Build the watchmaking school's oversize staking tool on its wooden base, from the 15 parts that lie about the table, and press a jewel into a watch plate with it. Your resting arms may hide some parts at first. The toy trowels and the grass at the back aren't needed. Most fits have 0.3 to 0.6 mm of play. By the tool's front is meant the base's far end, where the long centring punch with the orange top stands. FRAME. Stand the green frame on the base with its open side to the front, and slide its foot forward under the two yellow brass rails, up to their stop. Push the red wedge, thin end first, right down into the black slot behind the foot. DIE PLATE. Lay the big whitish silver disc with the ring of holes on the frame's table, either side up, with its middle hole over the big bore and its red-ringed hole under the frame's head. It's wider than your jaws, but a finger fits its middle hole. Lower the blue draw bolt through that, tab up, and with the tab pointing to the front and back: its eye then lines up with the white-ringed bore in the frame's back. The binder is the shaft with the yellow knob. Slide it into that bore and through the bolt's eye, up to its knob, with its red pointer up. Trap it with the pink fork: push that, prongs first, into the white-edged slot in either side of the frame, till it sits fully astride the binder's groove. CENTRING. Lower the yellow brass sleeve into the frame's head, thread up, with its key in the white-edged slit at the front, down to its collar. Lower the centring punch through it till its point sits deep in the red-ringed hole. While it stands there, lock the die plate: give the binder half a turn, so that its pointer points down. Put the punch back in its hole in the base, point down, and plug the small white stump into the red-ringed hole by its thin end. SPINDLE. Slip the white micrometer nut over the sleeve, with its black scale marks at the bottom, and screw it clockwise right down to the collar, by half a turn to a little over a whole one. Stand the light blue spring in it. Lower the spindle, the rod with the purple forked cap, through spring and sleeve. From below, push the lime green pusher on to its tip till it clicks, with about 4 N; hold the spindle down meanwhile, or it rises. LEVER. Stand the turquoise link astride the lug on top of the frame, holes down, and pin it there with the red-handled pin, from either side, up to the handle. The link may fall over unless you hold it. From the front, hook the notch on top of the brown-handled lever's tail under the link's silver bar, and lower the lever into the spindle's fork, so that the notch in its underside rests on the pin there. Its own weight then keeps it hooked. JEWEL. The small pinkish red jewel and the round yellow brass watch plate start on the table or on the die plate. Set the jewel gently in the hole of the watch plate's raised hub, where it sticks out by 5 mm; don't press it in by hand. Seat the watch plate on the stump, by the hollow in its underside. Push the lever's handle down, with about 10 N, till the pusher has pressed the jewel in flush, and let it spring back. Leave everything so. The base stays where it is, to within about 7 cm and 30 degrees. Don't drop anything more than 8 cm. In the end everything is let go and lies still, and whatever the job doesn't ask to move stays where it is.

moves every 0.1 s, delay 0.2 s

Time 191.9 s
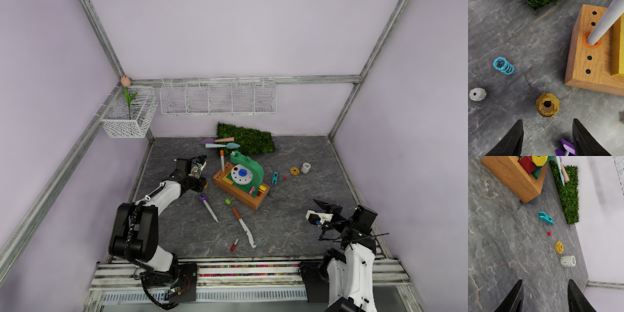C551 R581690335453546576520422560042 L459702374527578556591499458048

hold
L502503506502499499500
L504506511504498499500
L505511512503498499500
L505513510502498499500
L503512506
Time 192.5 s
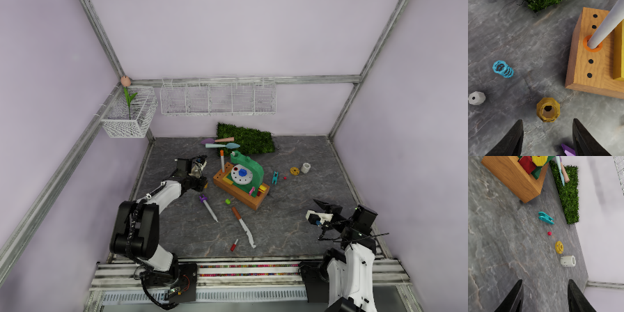C551 R581690335453546576520422560042 L460703377527577557591499458048

L503511503
L503511501
L502513500
L502515498498498500500
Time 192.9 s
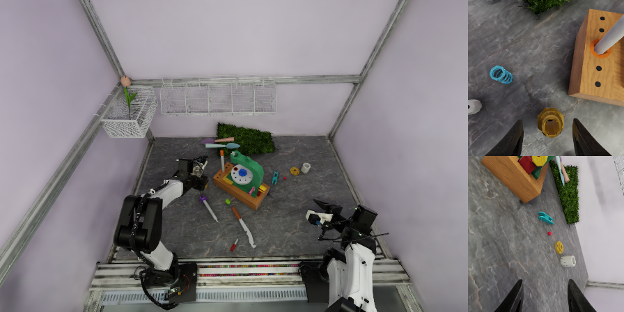C551 R581690335453546576520422560042 L460706380528576559591499459048

L501516495497498501500
L501517494496498501500
L501514493497498501500
L500512494497498501500
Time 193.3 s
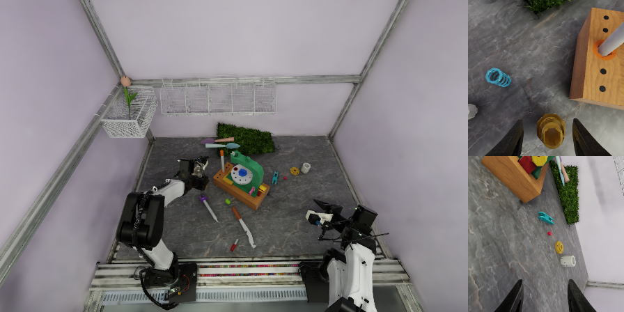C551 R581690335453546576520422560042 L461708380528577558591498458048

L500509494498498501500
L499508494498498501500
L499508494498498501500
L499508494498498501500
L499508494
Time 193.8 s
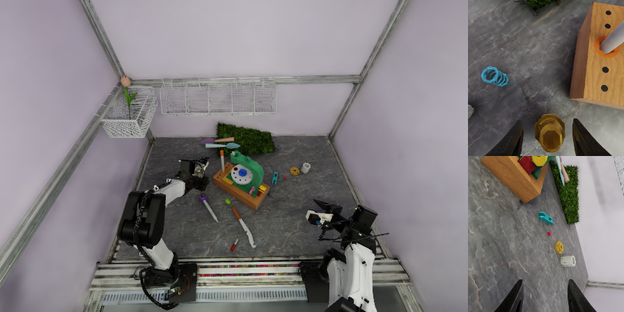C551 R581690335453546576520422560042 L461709380527577558591499459048

L499505496
L499502498
hold
L500500500500500500495
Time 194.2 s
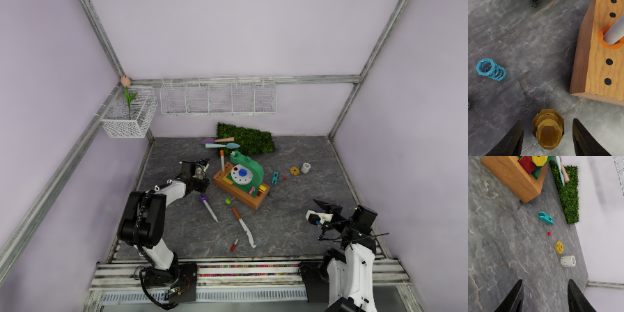C551 R581690335453546576520422560042 L461711379526578557592499460048

L501500500500500500495
L501500500500500500490
L500500500500500500490
L500500500500500500490
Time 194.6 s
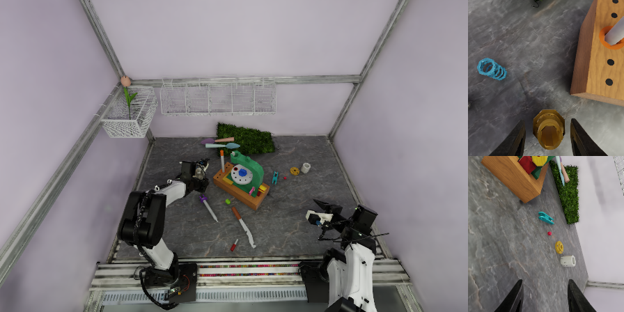C551 R581690335453546576520422560042 L461711379526578557592499460040

L500500500500500500490
L500500500500500500490
L500500500500500500490
L500500500500500500490
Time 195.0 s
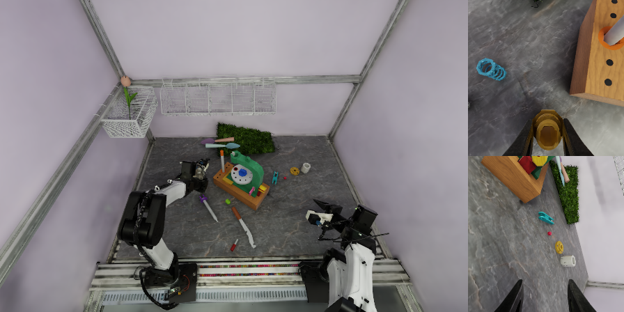C551 R581690335453546576520422560042 L461711379526578557592499460027

L500500500500500500495
L500500500500500500495
L500500500500500500495
L500500500500500500505
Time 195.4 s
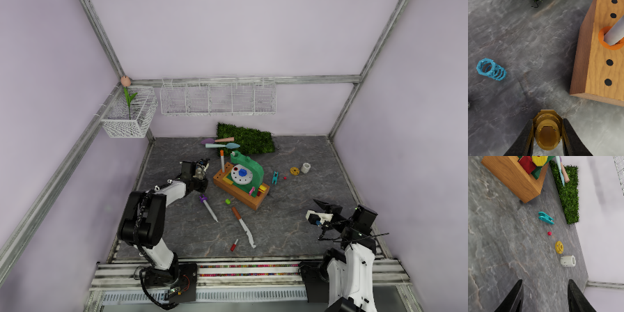C551 R581690335453546576520422560042 L461711379526578557592499460027

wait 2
L499497495497500500500
L498493490494500500500
L498476485493500501500
L499460481492501501500
L501440479495501500500
L502426480
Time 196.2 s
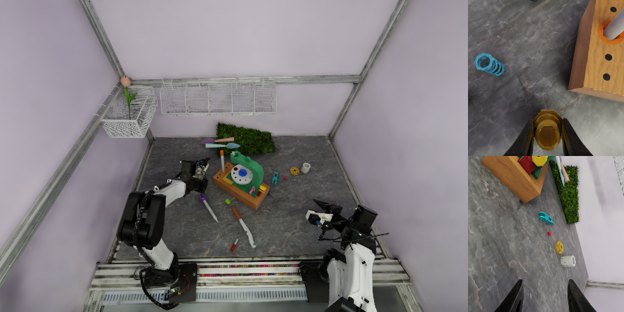C551 R581690335453546576520422560042 L460709375525582552592497460027

L503423477499502500500
L503426474498502500500
L505430473497502500500
L507432472496502501500
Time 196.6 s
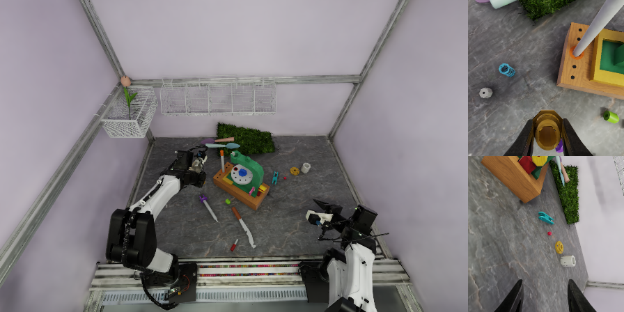C551 R581690335453546576520422560042 L462686373526580554591498459027

L513435474497503501500
L518438477498503501500
L527445479498504501500
L533451482498505501500
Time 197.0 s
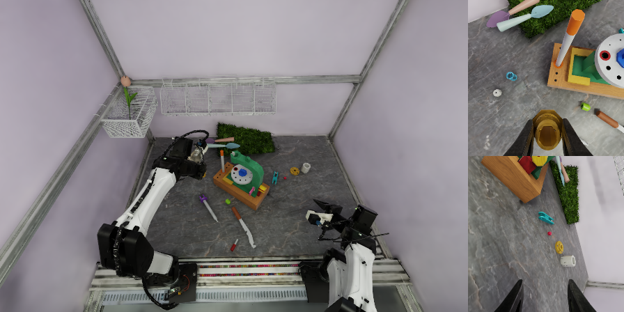C551 R581690335453546576520422560042 L467665369529580553589498455027

L541459488497506501500
L546466491496507502500
L540470495498506501500
L531471498501504500500
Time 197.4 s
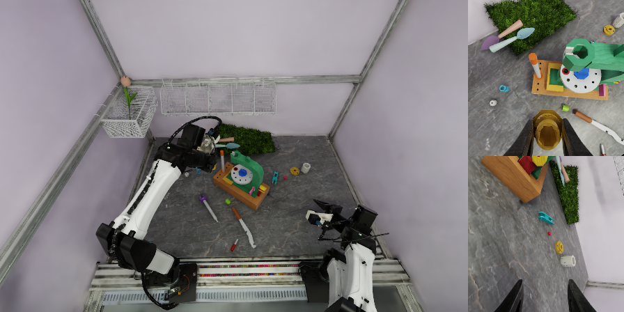C551 R581690335453546576520422560042 L483649367534578552585498447027

L513481497
L501488497
L495494496
L495495497
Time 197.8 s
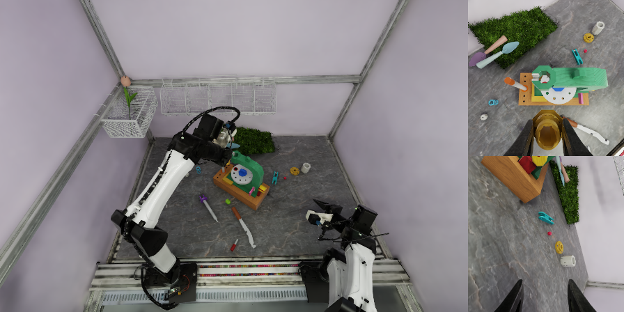C551 R581690335453546576520422560042 L493643367538578550581498442027

L496494498
L497493498
L498493499
L498494499
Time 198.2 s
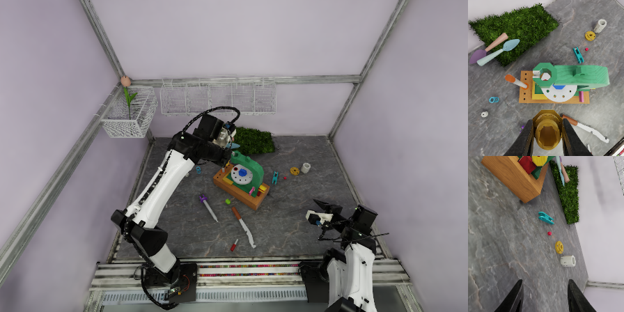C551 R581690335453546576520422560042 L492643366537578550582498443027

L499497500
L499500500
hold
hold
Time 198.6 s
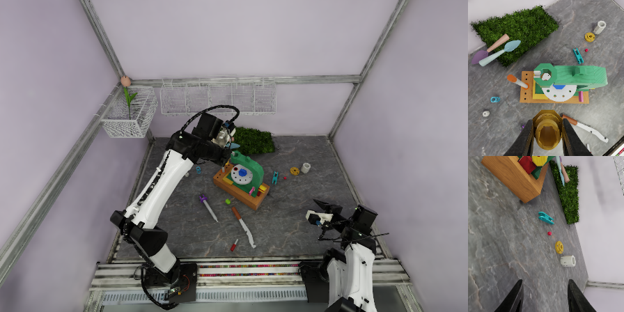C551 R581690335453546576520422560042 L492642366537578550582499443027

hold
L501500502
L501500504
L503500507501500499500
L505502510
L508504515
L511504519
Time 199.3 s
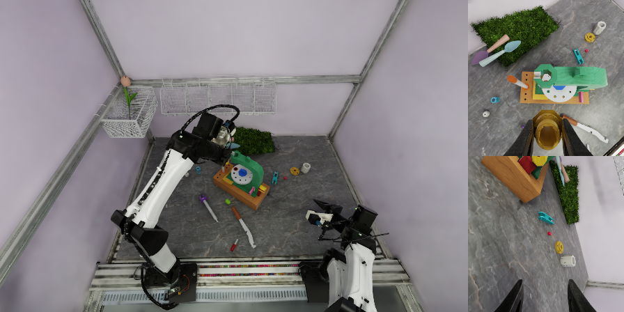C551 R581690335453546576520422560042 L492643367536578550582499443027

L515504524
L516503524
L513501519503500499500
L512500516503500499500
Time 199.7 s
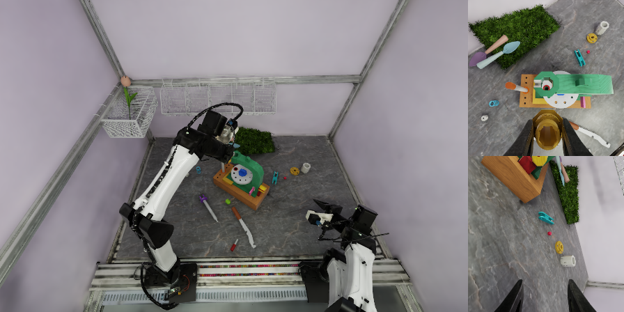C551 R581690335453546576520422560042 L496645373536579549582498443027

L511499514503500498500
L512498515503500498500
L510500513
L510500512
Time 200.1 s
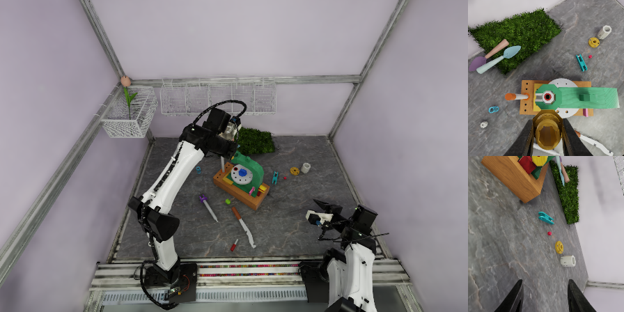C551 R581690335453546576520422560042 L498646377536579550582499443027

L509500511
L509499511
L508500508
L508501507
